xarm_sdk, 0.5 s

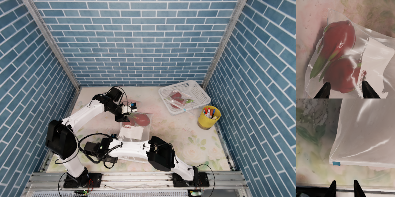R 111 156 67, 17 13 -98, -11 -98 -15, 27. L 331 66 149, 10 -48 -87, -99 -17 -2, 51. Camera -126 -62 889, 64 0 -77, -1 -100 0
right.set_servo_cartesian([111.5, 156.1, 67.0, -171.1, -8.9, -7.6])
right.set_gripper_position(242)
left.set_servo_cartesian([331.0, 65.8, 149.1, -179.0, -29.5, -80.7])
left.set_gripper_position(460)

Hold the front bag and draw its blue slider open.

right.set_servo_cartesian([111.3, 169.0, 59.8, -169.2, -9.2, -9.8])
right.set_gripper_position(249)
left.set_servo_cartesian([322.6, 58.5, 146.6, -181.0, -29.4, -82.2])
left.set_gripper_position(451)
